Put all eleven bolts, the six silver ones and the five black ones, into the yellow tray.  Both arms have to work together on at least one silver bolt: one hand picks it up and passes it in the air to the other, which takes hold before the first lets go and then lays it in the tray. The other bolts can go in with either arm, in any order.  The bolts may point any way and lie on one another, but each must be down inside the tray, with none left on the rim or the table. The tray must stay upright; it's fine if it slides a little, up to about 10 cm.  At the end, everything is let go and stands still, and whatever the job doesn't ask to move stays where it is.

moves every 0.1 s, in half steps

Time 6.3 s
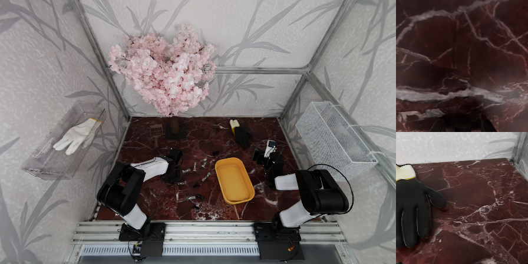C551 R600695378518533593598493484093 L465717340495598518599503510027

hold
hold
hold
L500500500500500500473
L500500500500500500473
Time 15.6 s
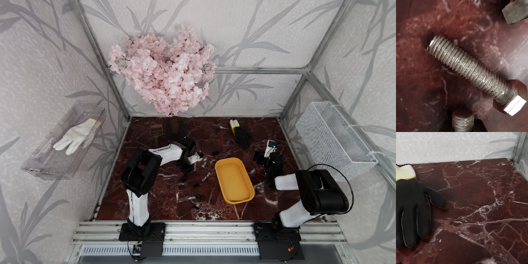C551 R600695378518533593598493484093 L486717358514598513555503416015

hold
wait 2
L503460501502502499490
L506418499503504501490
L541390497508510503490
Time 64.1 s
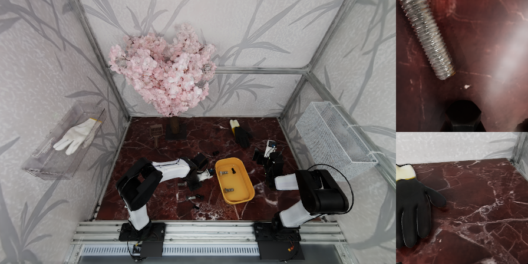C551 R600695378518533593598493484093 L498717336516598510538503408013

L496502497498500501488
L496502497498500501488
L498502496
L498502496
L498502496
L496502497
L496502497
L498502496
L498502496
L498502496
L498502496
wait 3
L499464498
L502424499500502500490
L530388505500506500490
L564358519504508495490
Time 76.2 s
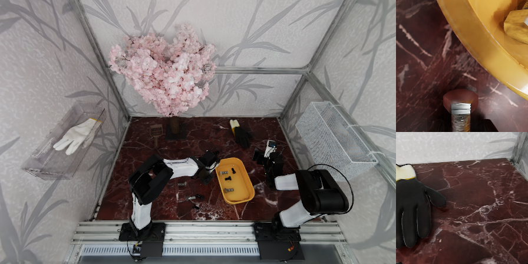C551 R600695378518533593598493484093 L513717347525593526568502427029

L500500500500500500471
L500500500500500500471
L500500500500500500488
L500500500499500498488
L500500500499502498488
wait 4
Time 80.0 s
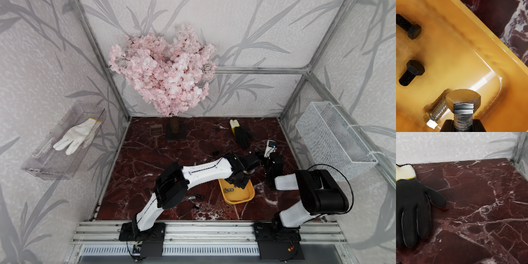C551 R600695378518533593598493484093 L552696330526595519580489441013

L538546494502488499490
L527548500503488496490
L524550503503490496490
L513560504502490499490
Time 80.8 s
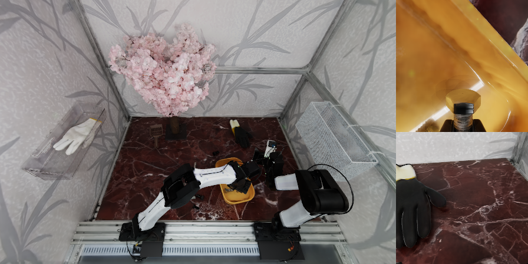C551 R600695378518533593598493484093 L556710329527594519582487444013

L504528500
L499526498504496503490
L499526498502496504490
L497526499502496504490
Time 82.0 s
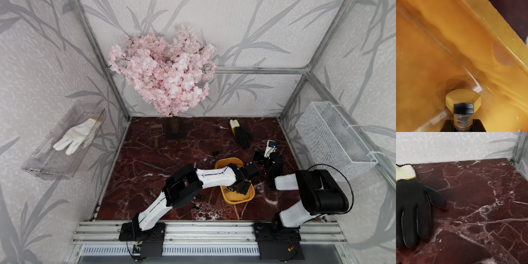C551 R600695378518533593598493484093 L557715330528594520583487445013

L495510496
L496504497
hold
hold
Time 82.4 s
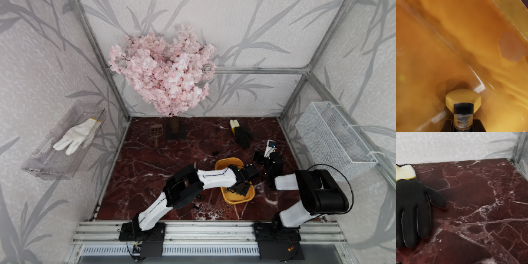C551 R600695378518533593598493484093 L556716329526594520583488446013

hold
hold
L496464502501504502514
L493428499501506502512
L470392499502520504510
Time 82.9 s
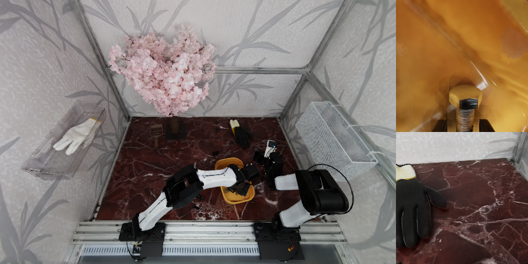C551 R600695378518533593598493484093 L555714329525595520583490445025

L450364499505532504500
L427368497505538504500
L416384503502538504500
L405418504499536507500
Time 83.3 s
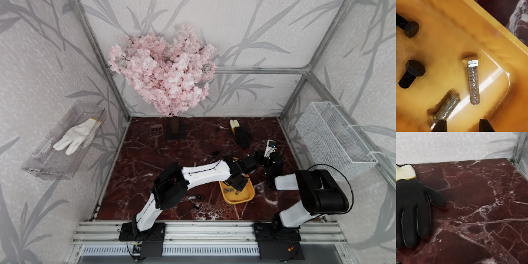C551 R600695378518533593598493484093 L547697330527594520575493434025

L398454498497538511500
L396472495497538511500
L400472493497540508500
L404470498499540503519
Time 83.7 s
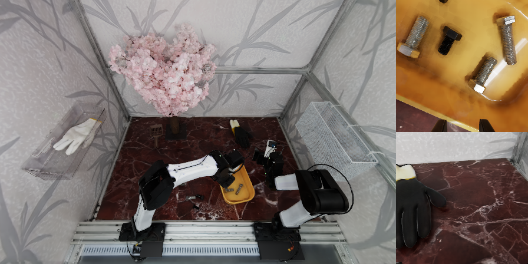C551 R600695378518533593598493484093 L532695332522596515565497424028

L408472500500540500519
L408476500500540500511
L412484500500540500500
L414488499500540500500
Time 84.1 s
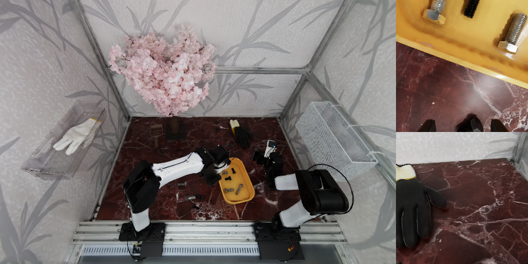C551 R600695378518533593598493484093 L517694334521597512553499415043

L413492497500540500500
L414494499500540500500
L414496499500542500500
L416498498500542500500
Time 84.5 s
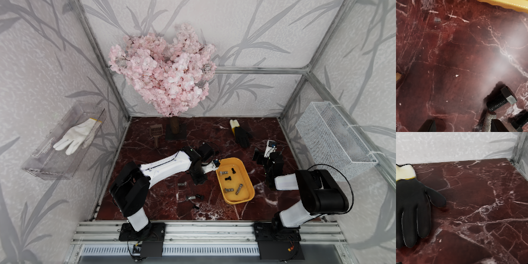C551 R600695378518533593598493484093 L502696336519598509541501409043

L415502496500542500500
L419504495500542500500
L426504495499540498500
L450498494500534496500
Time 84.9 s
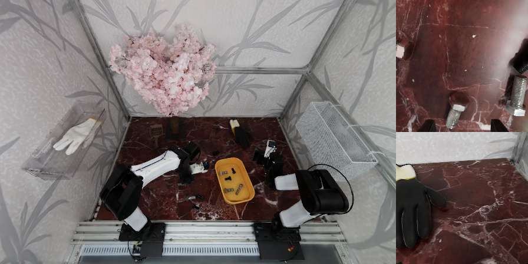C551 R600695378518533593598493484093 L489700338516598507527502404043

L462502492500530496500
L473506491499528494500
L476508492499524494500
L478506493499520494500
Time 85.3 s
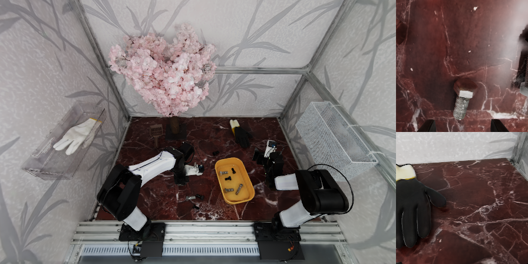C551 R600695378518533593598493484093 L483703338515599505518502402043

L486502494501518493500
L488498495500516491500
L490496494500514491500
L491496496498514492500
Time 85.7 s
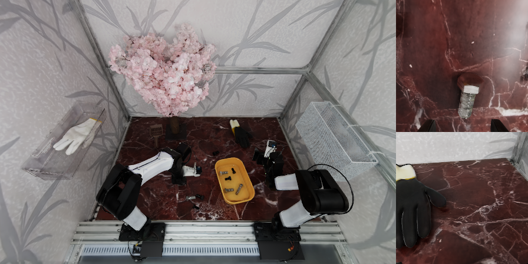C551 R600695378518533593598493484093 L481705339515599505512503401043

L492496493498512492500
L494496492498512492500
L496494488498510492500
L501492488498508492500
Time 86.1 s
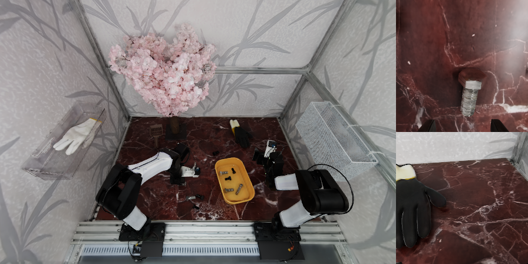C551 R600695378518533593598493484093 L479706340515599505509503400043

L504488491498506492500
L504486491498504492500
L504486491498504492500
L504486491498504492500
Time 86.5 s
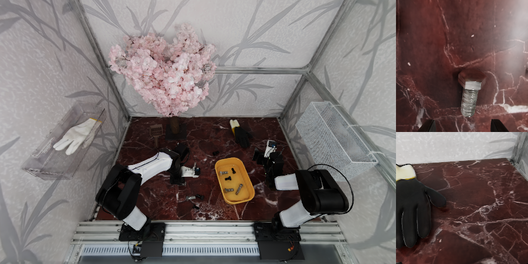C551 R600695378518533593598493484093 L479706340516599505508504400043

L503488492496502493500
L500492491
L500498491
L499500494
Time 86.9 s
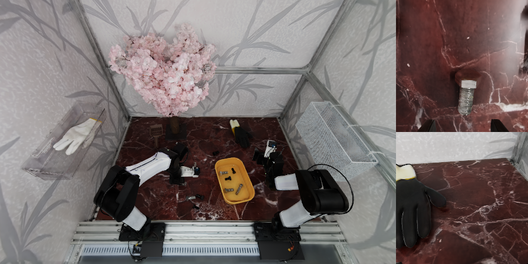C551 R600695378518533593598493484093 L479705339519598504507502400043

hold
hold
hold
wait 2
L500518496503510501500
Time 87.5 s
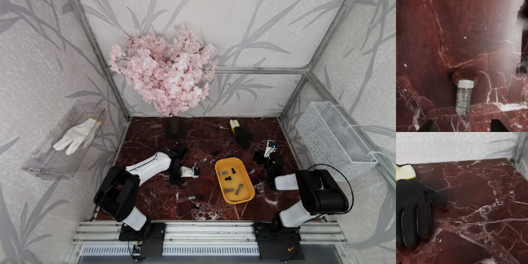C551 R600695378518533593598493484093 L479705338519598503506502400043

L500534491501520502500
L500534491501520502500
L505536497503514501500
L511538503502508499500
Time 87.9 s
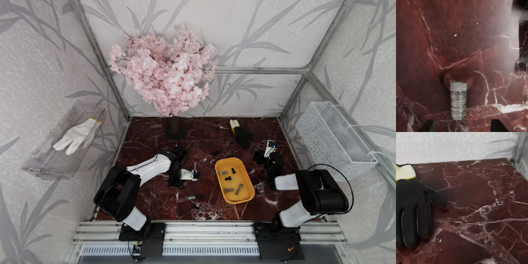C551 R600695378518533593598493484093 L479708337519598502500502400043

L510544502
L508542503
L510536502
L511530503
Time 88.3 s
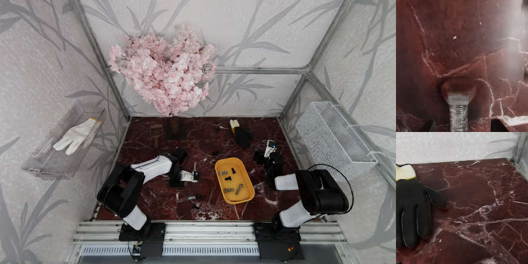C551 R600695378518533593598493484093 L479713337519598502500502400043

L510526502
L510526502
L509526500
L509524500
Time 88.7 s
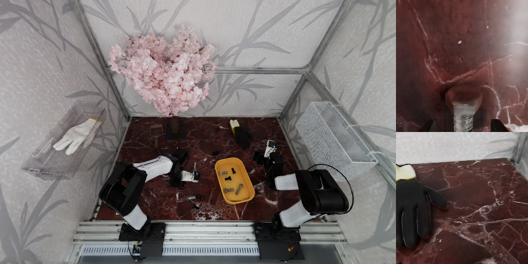C551 R600695378518533593598493484093 L480714338519598503499503400043

L508520498
L508516498
L507514496
L505516497
L505514497
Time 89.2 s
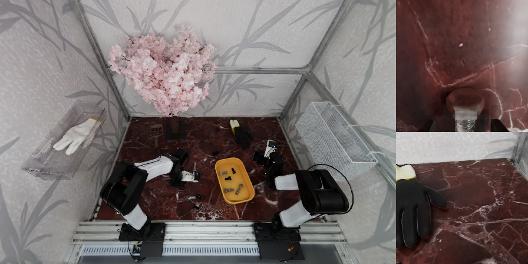C551 R600695378518533593598493484093 L480715338520598503499503400043

L505514497
L504512495
L504506498
hold
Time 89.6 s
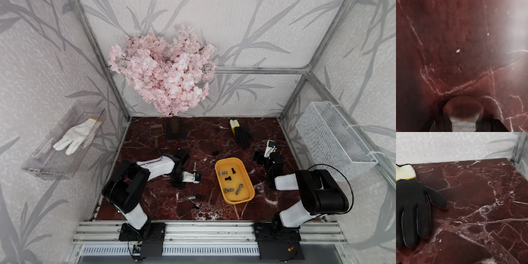C551 R600695378518533593598493484093 L481717338519598502498502400043

hold
L499502498500500500487
L499502498500500500487
L499502498500500500492
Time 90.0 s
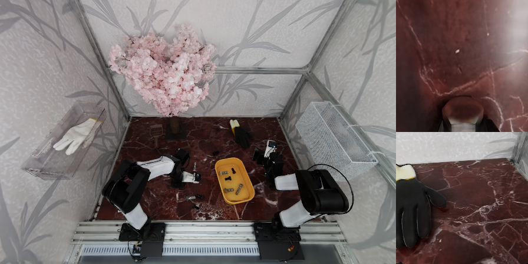C551 R600695378518533593598493484093 L481717338519598502498502400031

hold
hold
hold
L500500500500500500469
L500500500500500500469
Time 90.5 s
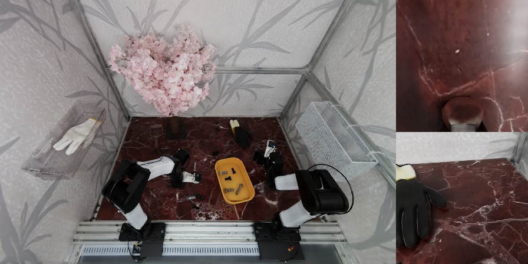C551 R600695378518533593598493484093 L481717338519598502498502400015

L500500500500500500486
L500500500500500500486
L500500500500500500486
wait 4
L502462499
L504426500500498500490
L538398500500494500490
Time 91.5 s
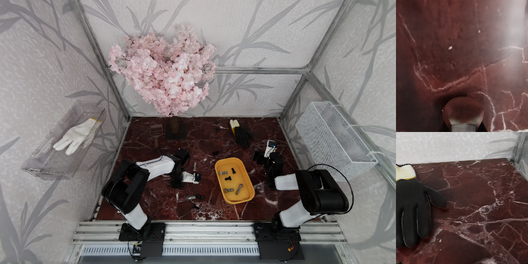C551 R600695378518533593598493484093 L481714337518598500498500400015

L574378509504492498490
L590398505504490498490
L581426496499486503490
L566454493495482507490
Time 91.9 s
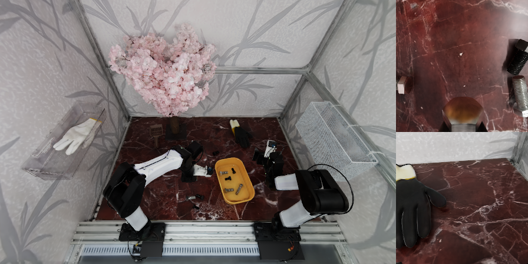C551 R600695378518533593598493484093 L497698338522597503498504400015

L536476495496484509490
L542474503498484505490
L553468507500486504490
L574462513504486503490
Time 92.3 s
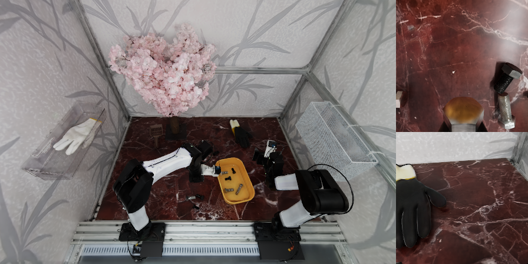C551 R600695378517533593598493484093 L506696337519598501503500400015

L557468511505490502490
L556472507504488503490
L556472507502486504490
L574470513504486503490
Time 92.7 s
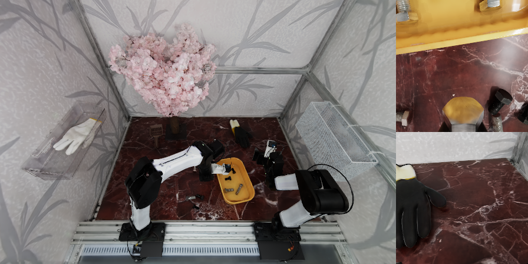C551 R600695378517533593598493484093 L517693337519598502506500400015

L556474512505488502490
L556474507504490503490
L557474507502488504490
L576472513504488503490
